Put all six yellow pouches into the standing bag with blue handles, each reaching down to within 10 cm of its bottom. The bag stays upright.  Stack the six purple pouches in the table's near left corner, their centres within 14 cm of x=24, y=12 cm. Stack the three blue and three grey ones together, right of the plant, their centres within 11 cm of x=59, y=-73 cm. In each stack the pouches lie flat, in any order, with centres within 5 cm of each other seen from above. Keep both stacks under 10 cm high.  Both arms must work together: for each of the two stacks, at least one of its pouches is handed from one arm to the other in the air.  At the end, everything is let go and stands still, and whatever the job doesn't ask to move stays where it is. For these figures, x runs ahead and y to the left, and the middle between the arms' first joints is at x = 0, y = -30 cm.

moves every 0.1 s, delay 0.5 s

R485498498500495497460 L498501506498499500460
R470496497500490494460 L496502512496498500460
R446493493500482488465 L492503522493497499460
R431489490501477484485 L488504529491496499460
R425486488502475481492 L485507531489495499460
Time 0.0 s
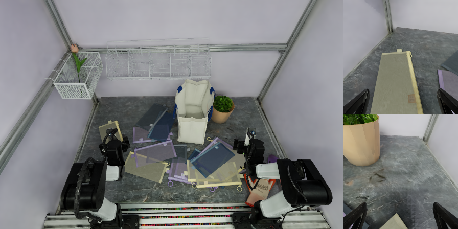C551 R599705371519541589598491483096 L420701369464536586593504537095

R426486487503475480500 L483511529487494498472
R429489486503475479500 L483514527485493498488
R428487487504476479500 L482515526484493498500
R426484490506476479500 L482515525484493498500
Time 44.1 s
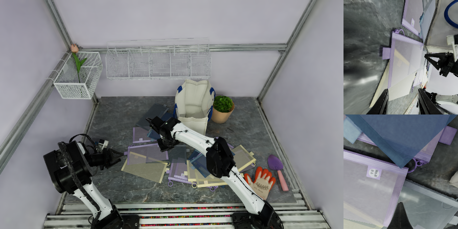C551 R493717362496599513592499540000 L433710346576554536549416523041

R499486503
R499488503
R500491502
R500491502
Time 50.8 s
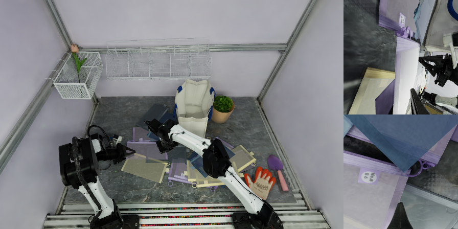C551 R492721362500599512591495541000 L448713353580551530548414519017

R525439476496495507540 L498476502503500498500
R524440461491491511540 L497467503503500499497
R530447449486489514527 L479463491505491496497
R535453447484489516500 L462464478506482493497
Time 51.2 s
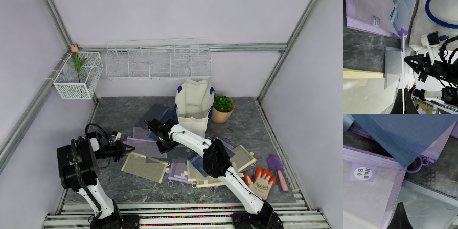C551 R493720360501600510591495541000 L449704355586540532537409515003

R544460454483491518500 L450476464505474491497
R551464463483494520500 L452485459504472491497
R558469472485497521500 L459493459504473493497
R561473475486499522500 L462497461504473495497
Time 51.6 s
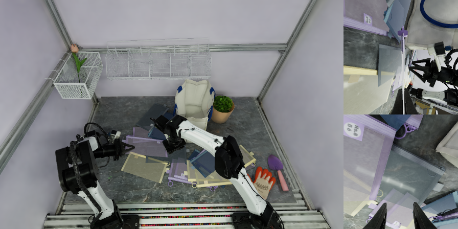C551 R502707351498600503589500545039 L449698354586539533536408515003

R562479480487501524500 L464500462504472497497
R563483484488503525500 L466502462503472498497
R562490495490506527500 L468505463502472499497
R560494502491508528500 L469506463501472499497
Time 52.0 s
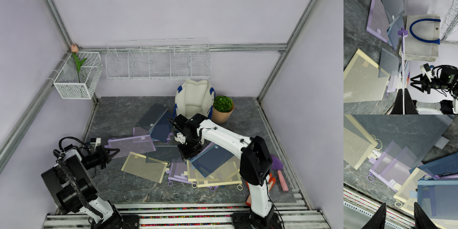C551 R519697337486598483586520548041 L432691344574531559525405519003

R555498514494510529500 L472510462500472500497
R551501521497511529500 L473513461498473500497
R546509527498512529500 L478516462496476501497
R544511532500513528500 L482519464493479501497
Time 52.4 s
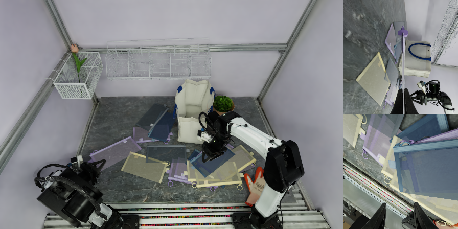C551 R542694334467590472583542536041 L419692331550528582515404524003

R538508533503513526500 L489518471493485500497
R533506531504512524500 L494517477493490500497
R523502522504510520500 L499512486495496500497
R516499516503508517500 L503509493496500499497
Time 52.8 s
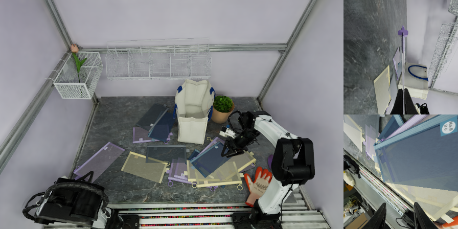C551 R564696341442577474576563517041 L407695319518527594505404527003

R505493507503505512500 L505507497497502498497
R499489503502503509500 L506506498498502497497
R496487500501502507500 L505505498498502497497
R496488499500502506500 L505505499498502497497
